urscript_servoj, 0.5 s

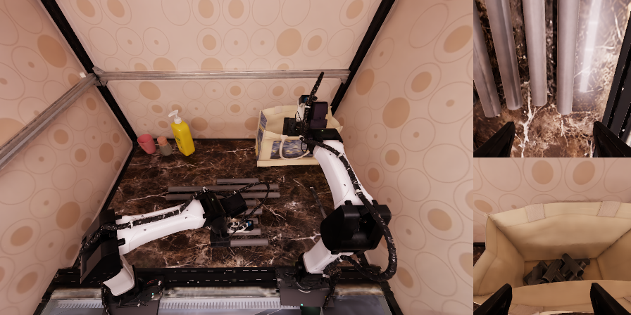R joints 3 95 97 -31 2 0, 500 -329 328, 86 -6 -50, -7 -100 1, 79. L joints -65 104 81 -62 1 28, 153 -16 97, 2 -9 -100, -100 4 -2, 79. Camera -55 -51 795, 64 -4 -77, -6 -100 1
servoj([0.0462, 1.6604, 1.6863, -0.5359, 0.0305, 0.0048]) # right
rq_move(42) # right
servoj([-1.1422, 1.8221, 1.4144, -1.0764, 0.0109, 0.4820]) # left
rq_move(42) # left

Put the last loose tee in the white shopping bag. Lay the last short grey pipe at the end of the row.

servoj([0.0462, 1.6604, 1.6863, -0.5359, 0.0306, 0.0060]) # right
rq_move(40) # right
servoj([-1.0940, 1.7339, 1.3732, -1.1095, 0.0240, 0.5292]) # left
rq_move(39) # left
